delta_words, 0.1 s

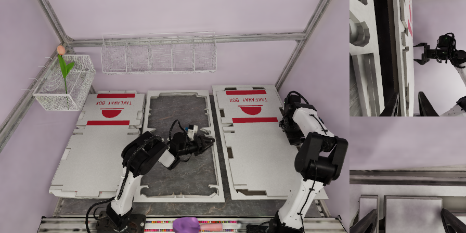R 554 792 472, 47 88 2, 2 2 -100, 88. L 152 795 445, 95 10 28, 12 -99 -3, 30. Camera 876, -3 79 61, 100 3 0

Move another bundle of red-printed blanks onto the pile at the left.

R right 6 down 5 near 6 tipnear 1 cw 1 tipright 1 open 1 L right 4 up 1 away 6 tipnear 1 ccw 5 tipright 5 close 1
